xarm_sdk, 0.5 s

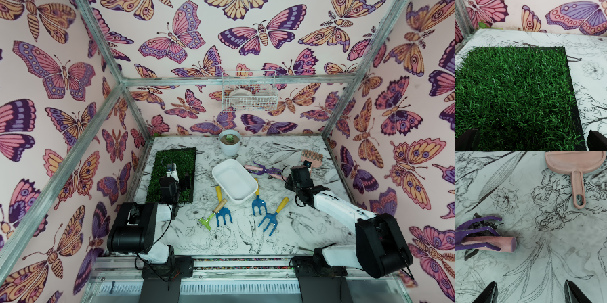R 343 -268 101, 67 -18 -72, -36 -93 -10, 54. L 386 315 98, 92 9 -38, 10 -99 0, 88. Camera -121 56 905, 63 1 -77, -1 -100 -1
right.set_servo_cartesian([342.6, -268.0, 101.1, -172.0, -43.2, -26.7])
right.set_gripper_position(519)
left.set_servo_cartesian([386.3, 315.1, 98.1, 179.5, -67.8, 6.3])
left.set_gripper_position(850)

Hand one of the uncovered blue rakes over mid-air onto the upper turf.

right.set_servo_cartesian([295.8, -241.3, 81.7, -177.7, -25.3, -35.9])
right.set_gripper_position(518)
